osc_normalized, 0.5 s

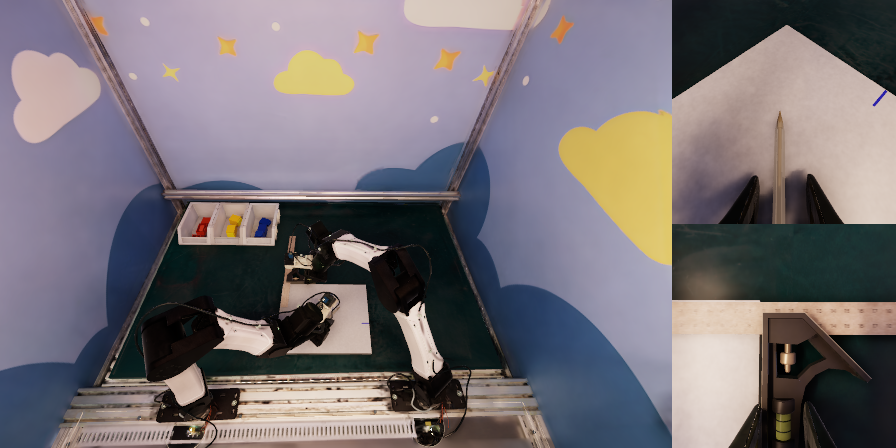R 367 30 27, 1 46 -89, 100 -4 -1, 27. L 215 -34 28, 53 -55 -65, -72 -70 0, 34. Camera -156 -26 891, 67 -5 -74, -4 -100 3

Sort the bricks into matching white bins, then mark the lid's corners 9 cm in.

[0.002, -0.002, 0.000, 0.000, 0.000, 0.000, 1.00, 0.000, 0.000, -0.002, 0.000, 0.000, 0.000, 0.29]
